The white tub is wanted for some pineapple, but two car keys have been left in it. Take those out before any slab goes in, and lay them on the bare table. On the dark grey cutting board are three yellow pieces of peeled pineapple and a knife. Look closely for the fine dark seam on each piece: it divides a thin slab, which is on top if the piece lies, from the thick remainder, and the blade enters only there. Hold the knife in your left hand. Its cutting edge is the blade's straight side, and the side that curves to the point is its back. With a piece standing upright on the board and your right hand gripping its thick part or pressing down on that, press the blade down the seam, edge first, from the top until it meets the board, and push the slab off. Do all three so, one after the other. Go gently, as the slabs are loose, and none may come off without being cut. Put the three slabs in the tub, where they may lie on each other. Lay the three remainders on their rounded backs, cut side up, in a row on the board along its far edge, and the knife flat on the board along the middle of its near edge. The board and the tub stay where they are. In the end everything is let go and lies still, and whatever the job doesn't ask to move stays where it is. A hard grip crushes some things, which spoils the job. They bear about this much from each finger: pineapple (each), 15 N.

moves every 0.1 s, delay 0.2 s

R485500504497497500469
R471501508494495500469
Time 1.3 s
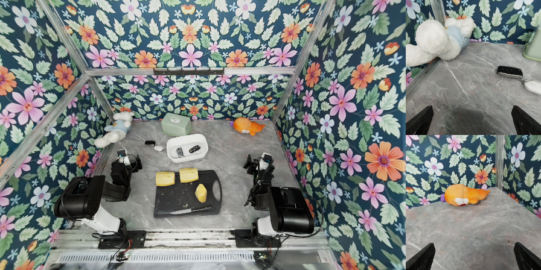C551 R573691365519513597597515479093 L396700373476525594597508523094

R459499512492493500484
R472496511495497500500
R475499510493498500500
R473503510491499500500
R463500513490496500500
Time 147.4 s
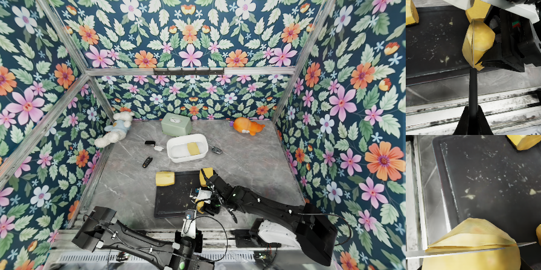C551 R496706308441580510520503598064 L491694285514570570599494486009

R501503509505502502500 L503506499
R501503509505502502500 L503508499
R501504509505502501500 L503506499
R501503509505502501500 L503507499
R501503509505502502500 L503507499
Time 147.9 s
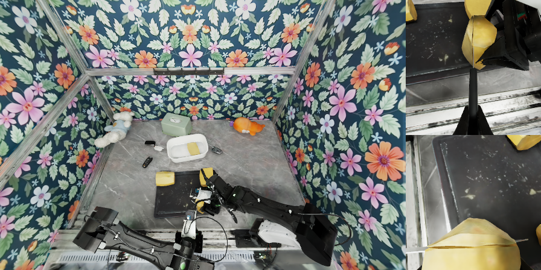C551 R496706308441580510520503598064 L491696285514570570599494486009

R501503509505502502500 L503507499
R501503509505502501500 L503508499
R501503509505502501500 L503508499
R501503509505502502500 L503507499
R501504509505502501500 L503508499
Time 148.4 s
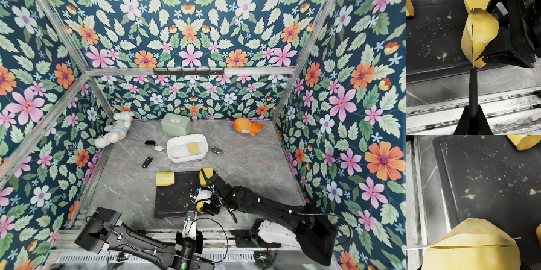C551 R496706308441580510520503598064 L491699285514570570599494486009

R501503509505502501500 L503508499
R501503509505502502500 L503508499
R501503509505502502500 L503508499
R501503509505502502500 L503508499
R501503509505502501500 L503507499
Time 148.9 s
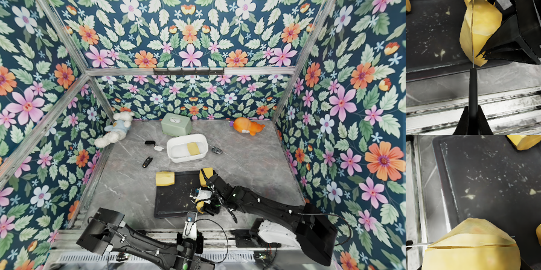C551 R496706308441580510520503598064 L492702284514570570599494486009

R501503509505502501500 L503508499
R501503509505502502500 L503509499
R501503509505502502500 L503509499
R501503509505502502500 L503509498
R501503509504502501500 L503510498
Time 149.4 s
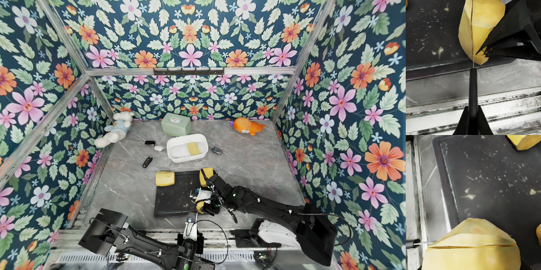C551 R496706308440580510520503598064 L492705285514570570599494486009

R501503509504502501500 L503509498
R501503509504502501500 L503510498
R501503509504502501500 L503510498
R501503509504502501500 L503509498
R501503509504501501500 L503510497
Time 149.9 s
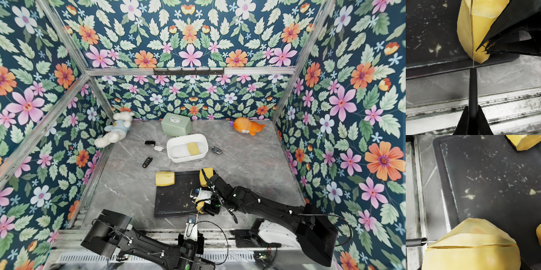C551 R496706308440579510520503598064 L492707285514570570599494486009

R501503509504501501500 L503510497
R501503508504502500500 L503509497
R501503508505502500500 L502510498
R501503509505502500500 L502510497
R501503509505502500500 L502510497
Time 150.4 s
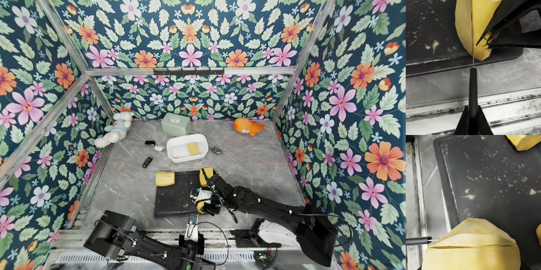C551 R497706308440579509520503598064 L492710285514570570599494486009

R501503508505502500500 L503510497
R501503508505502500500 L503511497
R501503509505502500500 L502509497
R501503508505502500500 L502508497
R501503508505502500500 L502508497
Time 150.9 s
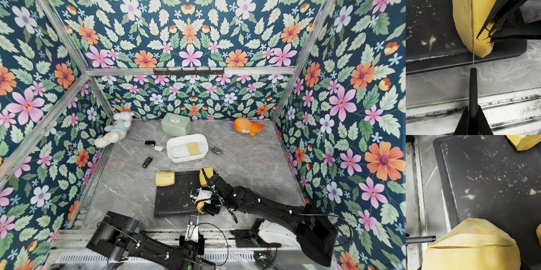C551 R497706308440579509520503598064 L493714285514569571599494486009

R501503508505502500500 L502508497
R501503508504502500500 L503508497
R501503508504502500500 L503506497
R501503508504502500500 L502505496
R501503508504502500500 L502505496
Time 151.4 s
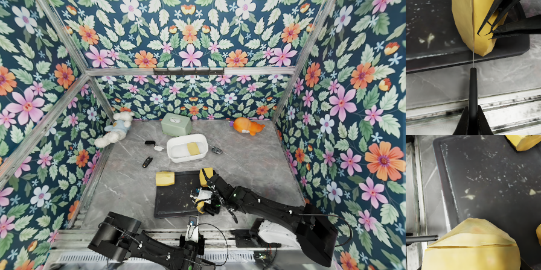C551 R496706309440579510520503598064 L493715285514569571599494486009

R501503508504502500500 L502505496
R501503508504502500500 L502504497
R501503508504502500500 L500500500500500500492
R501503508504502500500
R501503508504502500500
R501503508504502500500
R501503508504502500500 L497499500499501497492
R501503508504502500500 L494497500498501493492
R501503508504502500500 L491495500496501490492
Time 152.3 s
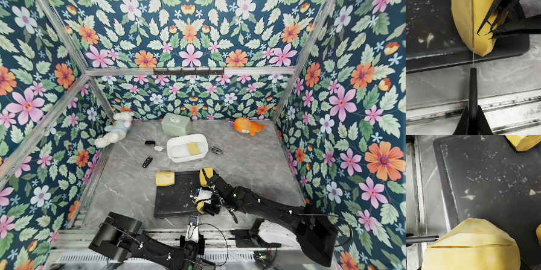C551 R496706309439579510520503598064 L493715285514569571599493486009

R502503507504501499500 L490490500494501488492
R503503506503501499500 L488489500494501488492
R503503505503501499500 L486489500494502489492
R504503504 L485483500496501492492
R503503503 L487476498497501494492
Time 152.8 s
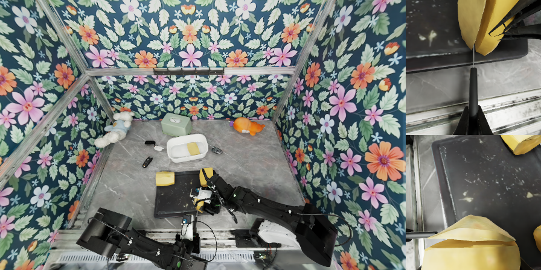C551 R496706310438578512520501598064 L489715286525569568597479486009

R503502503 L488468494499501500492
R503502503 L482463492502501505492
R503502503 L473465486504503512492
R503501503 L467466481506505516492
R503501503 L469473487506504514492
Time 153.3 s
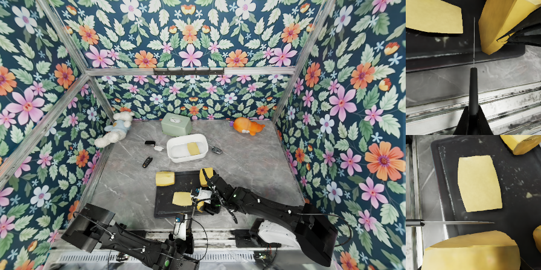C551 R496706310438578512520501598064 L485710283527571565596478484009

R503501503 L464477490506509512492
R503501503 L459480491506513510492
R503501503 L456481489505519508492
R503501503 L455483488504522507492
R503501503 L461486491505523507492
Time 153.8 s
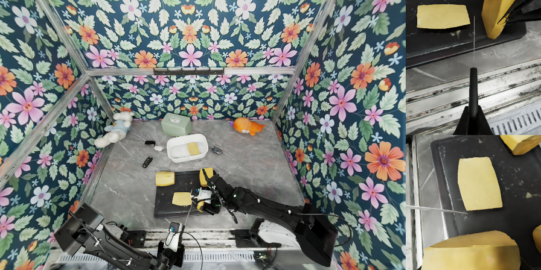C551 R496706310438578512520500598064 L475704274526573564595492470009

R503501502 L466487492505524506492
R503501502 L478490498505517505492
R503501502 L484491499505517504492
R503501502 L488492497505519503492
R503501502 L495493496504523503492
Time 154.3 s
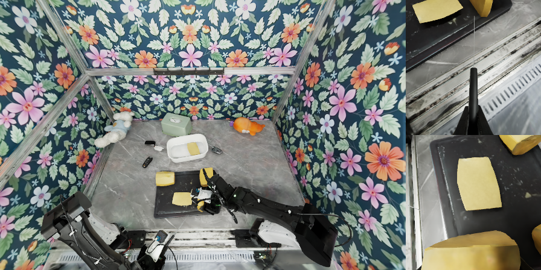C551 R496706310438578512520500598064 L463702267539574554583497444009

R502501501 L503493494503523501492
R502501501 L508493496502519500492
R502501501 L510494496502516499492
R502501501 L510494497502514499492
R502501501 L511493498501512498492
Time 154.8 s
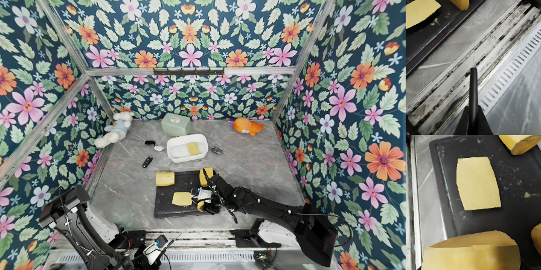C551 R496706310438578513520500598064 L463702264550575544565501424009

R502501501 L511493498501512498492
R502501501 L512493498501512498492
R502501501 L509493499501509498492
R502501501 L506492500501505497492
R502501501 L504492501501503497492
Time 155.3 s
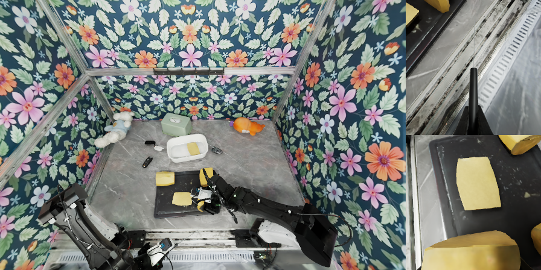C551 R496706310438578513520500598064 L466703263554576537554502416009

R502501501 L503492502500501497492
R502501501 L502492503
R502501501 L501492503500500497492
R502501501 L501493503
R502501501 L501495503
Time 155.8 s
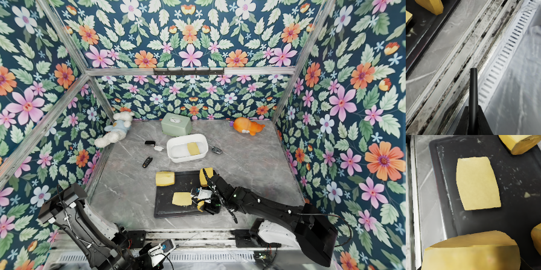C551 R496706310438578513520500598064 L467702262556575535551502414009

R502501501 L501498503
R502501501 L501498503
R502501501 L501498502
R502501501 L501498502
R502501501 L501498501
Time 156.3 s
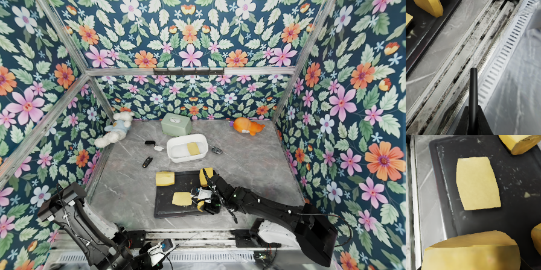C551 R496706310438578513520500598064 L467701262556575534551501414009

R502501501
R502501501
R502501501
R502501501
R502501501500501498525
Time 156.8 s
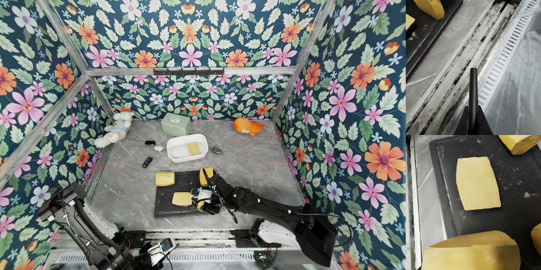C551 R496706310438578513520500598064 L467701263557574535551501414009

R502500501500501498525
R500475499499499497514
R493445494497495498500
R479426498497493496500
R468420499497492494500
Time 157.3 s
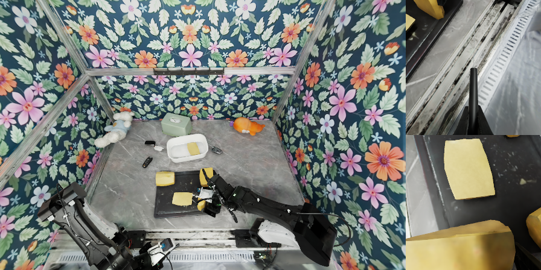C551 R500707312447583516524497597088 L467701263557574535551501414009

R461450496495492491500
R460479494493493489500
R462497493492494489500
R470496492493496494500
R468498495495497498500
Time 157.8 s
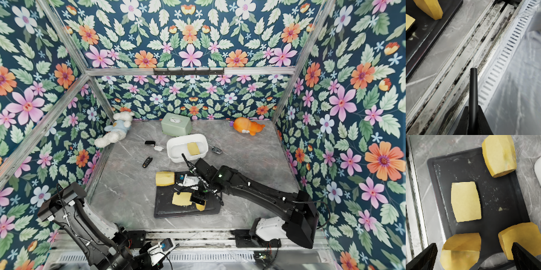C551 R487688317457589513517494598088 L467701263557574535551501414009

R465504495495497498500
R458511497495496498500
R465521495495496499500
R476526492495497501500
R482526491496498503500
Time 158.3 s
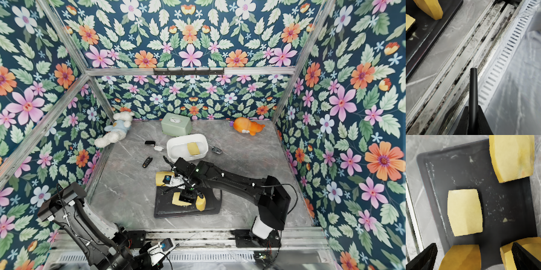C551 R477697319472596508513495599088 L467701263557574536551502414009

R483522490496498505500
R482521490496497505500
R481517490497497506500
R480515490497497506500
R482513489497497506500
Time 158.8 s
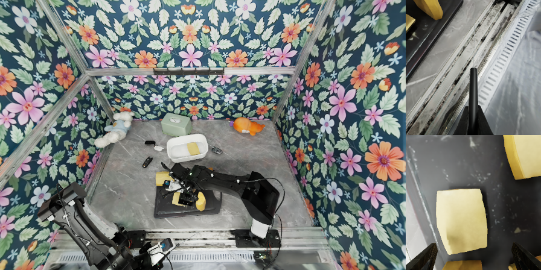C551 R477708320476597507513496599088 L467701263557574536551502414009

R481510490496497506500
R482507490496497506500
R482506490496497506500
R484506489496497505500
R485506489496497505500
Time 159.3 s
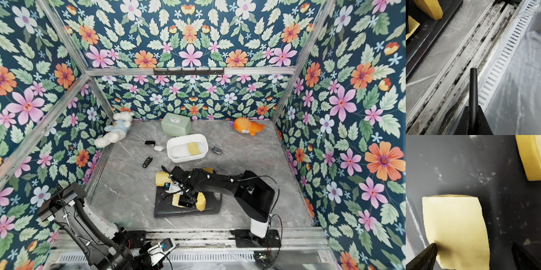C551 R476714320477597508513495599088 L467701263557574535551501414009

R485506488496497505500
R485503488496497505500
R485502488496497505500
R485502488496497505500
R485501488496497505500
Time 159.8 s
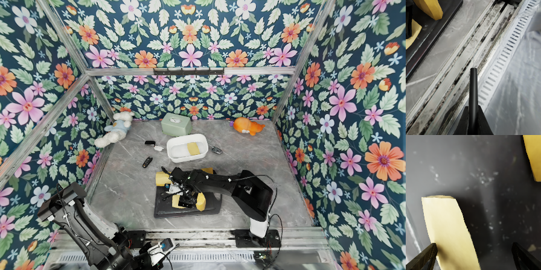C551 R476716320477597508512495599088 L467701263557574535551501414009

R485501488496497505500
R485501488496497505500
R487501490496498505500
R490499493496499504500
R494497495497499503500
R497497496
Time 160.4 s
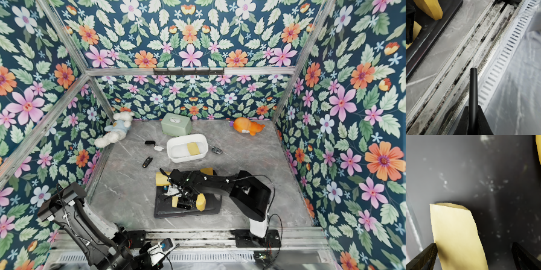C551 R473717318474597506510497599088 L467701263557574535551501414009

R499497498
R499497499
R500497500
R500497500
R500497501
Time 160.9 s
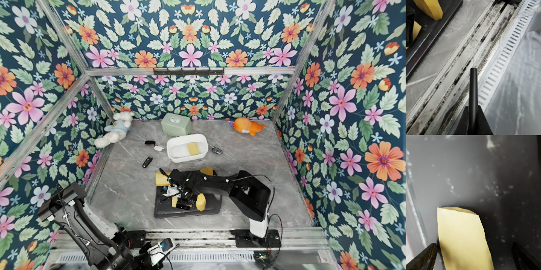C551 R472717317472596503509499600088 L467701263557574535551501414009

R500497501
R500497501
R500497501
R499497501
R499497501
R499497502
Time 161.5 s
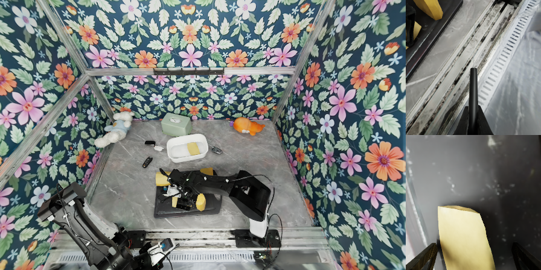C551 R473717317473596503509500600088 L467701263557574535551501414009

R499498501
hold
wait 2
R498479489501499500500
R497460477501497501500
R496458472501497501500
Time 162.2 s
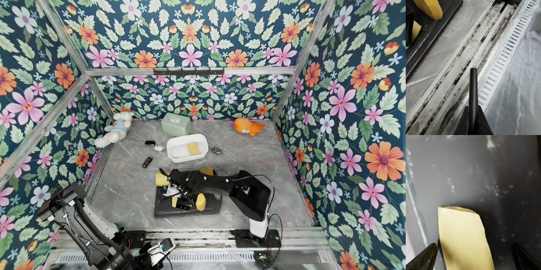C551 R472717316473596503509500600088 L467701263557574535551501414009

R498467474501498501500
R504494485
R509514494499501495500
R508517500500502496500
R508520501500501496500
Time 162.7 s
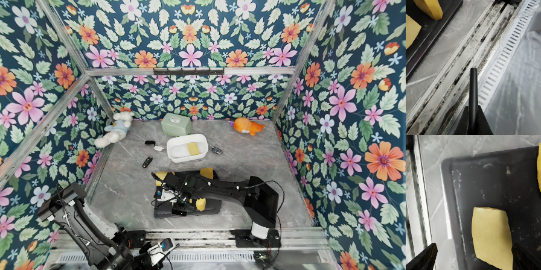C551 R469704307469595502504499600088 L467701263557574535551501414009

R506522501500501497500
R505519502501501497500
R504520502500501497500
R503520502500501497500
R504521502500501497500
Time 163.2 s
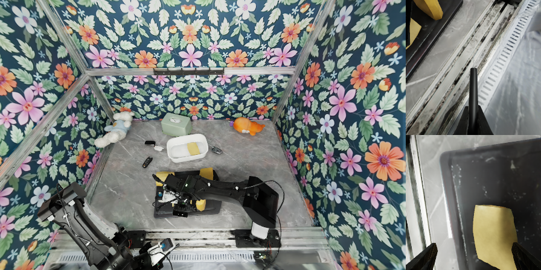C551 R470706307470595502505499600088 L467701263557574535551501414009

R505523501500501497500
R505523501500501497500
R504521502500501497500
R504518502500501497500
R504516502500501497500
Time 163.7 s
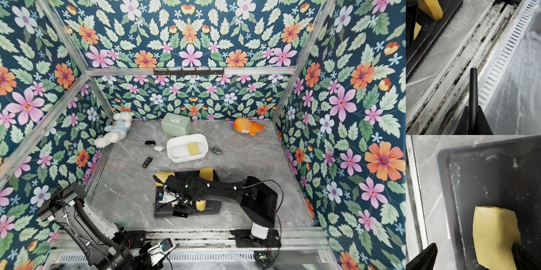C551 R470709307470595502505499600088 L467701263557574535551501414009

R505516501500501497500
R506516501500501496500
R506516501500501496500
R506513501500501497500
R504507501
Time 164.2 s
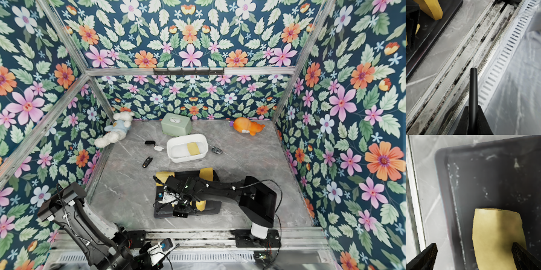C551 R470711307470595502505499600088 L467701263557574535551501414009

R501502502
R502501501
R502501501
hold
hold
